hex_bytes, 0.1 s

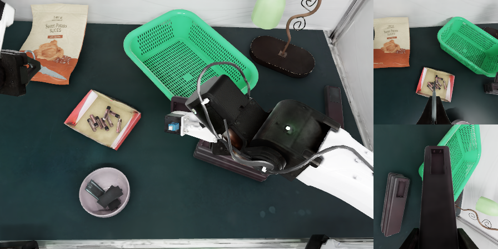R 97 486 277, -3 75 66, 2 -66 75, 47. L -266 425 339, 28 66 69, 96 -16 -24, 4. Camera 728, 4 88 47, 100 -5 0

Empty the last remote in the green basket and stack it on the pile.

7597DC7E887086586EFF6800800800800800800FFF
